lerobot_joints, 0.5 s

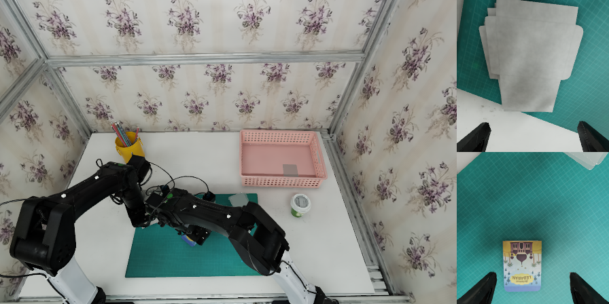R joints 59 126 103 -71 18 100, 246 24 60, 25 -21 -95, -63 -78 1, 74. L joints -15 102 70 -59 -1 47, 300 225 58, 0 1 -100, -88 -47 0, 86. Camera -115 -77 881, 64 0 -76, -1 -100 0
{"right_j1.pos": 59.3, "right_j2.pos": 125.7, "right_j3.pos": 102.6, "right_j4.pos": -71.0, "right_j5.pos": 18.3, "right_j6.pos": 99.6, "right_grip.pos": 85, "left_j1.pos": -15.5, "left_j2.pos": 101.7, "left_j3.pos": 70.3, "left_j4.pos": -59.0, "left_j5.pos": -0.6, "left_j6.pos": 47.0, "left_grip.pos": 99}

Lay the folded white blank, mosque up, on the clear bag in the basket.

{"right_j1.pos": 59.5, "right_j2.pos": 129.0, "right_j3.pos": 102.6, "right_j4.pos": -68.1, "right_j5.pos": 18.0, "right_j6.pos": 99.6, "right_grip.pos": 86, "left_j1.pos": -16.2, "left_j2.pos": 103.2, "left_j3.pos": 70.1, "left_j4.pos": -57.4, "left_j5.pos": 0.0, "left_j6.pos": 51.2, "left_grip.pos": 100}
